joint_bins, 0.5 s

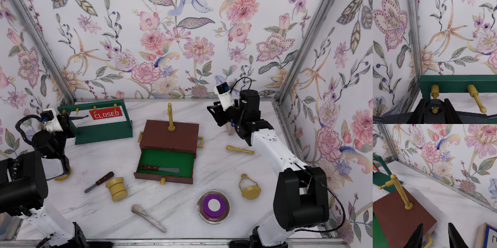R joints 8 90 68 -3 -27 -12, 457 -159 254, 74 57 -36, 61 -79 0, 32. L joints 21 101 40 64 12 -1, 457 448 195, 99 17 4, 17 -99 1, 24. Camera -144 -53 865, 64 0 -77, -1 -100 0

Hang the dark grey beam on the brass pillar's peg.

128 128 128 128 128 128 87 128 128 128 128 128 128 0
